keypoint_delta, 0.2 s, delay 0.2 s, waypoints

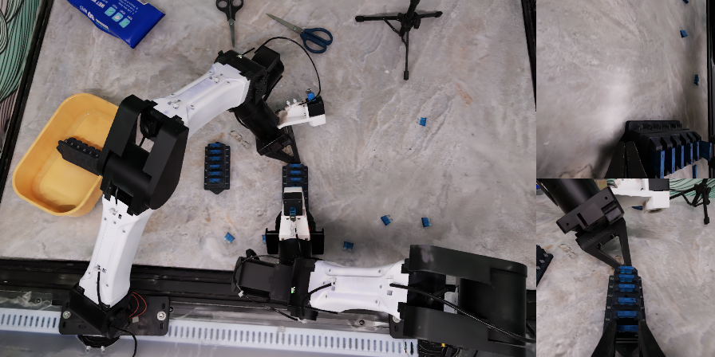R 28 792 203, 4 41 91, 100 -6 -2, 17. L 29 826 307, 57 69 -44, 8 -58 -81, 0. Camera 845, -3 95 31, 100 3 0

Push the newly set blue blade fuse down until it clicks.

R498489500488498501511497500 L497514500488509498485513506
